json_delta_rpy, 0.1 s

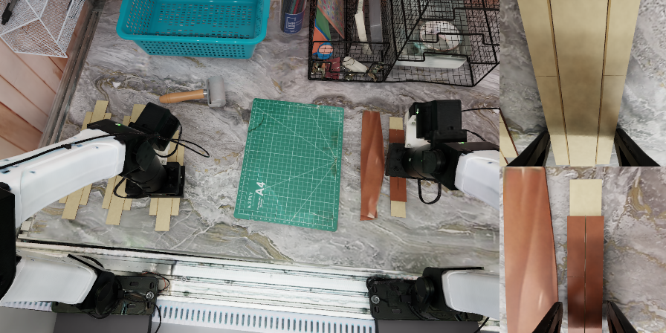R 280 -300 21, 37 -4 -93, -11 -99 -1, 41. L 213 213 15, 0 0 -100, 2 -100 0, 63. Camera -1 -3 721, 36 4 -93, 2 -100 -4

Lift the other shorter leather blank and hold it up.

{"right": {"position": {"x": 0.2, "y": 0.2, "z": 0.6}, "grip": 0.46}, "left": {"grip": 0.26}}
